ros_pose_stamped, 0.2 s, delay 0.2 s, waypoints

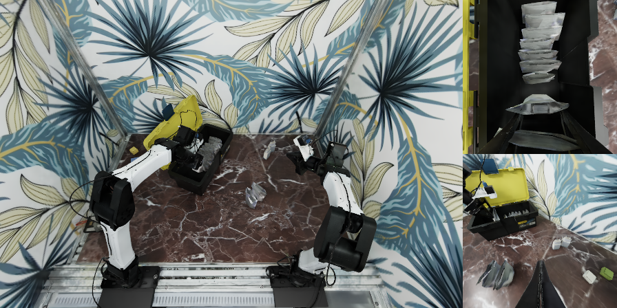R 401 -301 235, 69 62 -38, 67 -74 0, 0. L 439 102 138, 41 -19 -89, -43 -90 -1, 57. Camera -118 -58 894, 62 -1 -78, -1 -100 0
right_pose: {position: {x: 0.4008, y: -0.3012, z: 0.2347}, orientation: {x: -0.776, y: -0.297, z: -0.520, w: 0.199}}
right_gripper: {position: 0.0000}
left_pose: {position: {x: 0.4394, y: 0.1020, z: 0.1383}, orientation: {x: 0.949, y: -0.213, z: 0.227, w: 0.047}}
left_gripper: {position: 0.0570}

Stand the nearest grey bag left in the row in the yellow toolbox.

right_pose: {position: {x: 0.4001, y: -0.3007, z: 0.2350}, orientation: {x: -0.779, y: -0.293, z: -0.518, w: 0.199}}
left_pose: {position: {x: 0.4467, y: 0.0974, z: 0.1200}, orientation: {x: 0.947, y: -0.212, z: 0.235, w: 0.053}}
left_gripper: {position: 0.0397}
